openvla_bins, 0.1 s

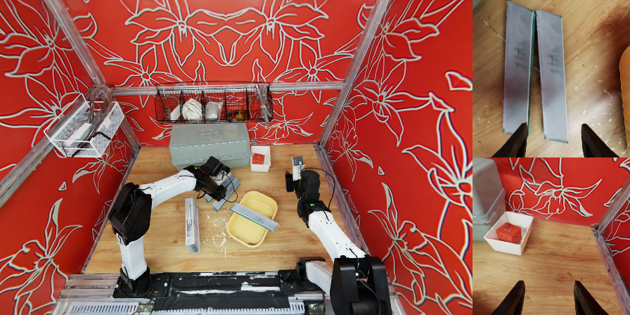R 247 64 828, 2 -46 89, 99 -13 -9, 49. L -82 168 905, 26 43 87, 78 43 -44, 53. Camera 859, -3 -67 -74

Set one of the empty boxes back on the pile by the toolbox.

128 128 128 128 128 128 137 128 128 128 128 128 128 146
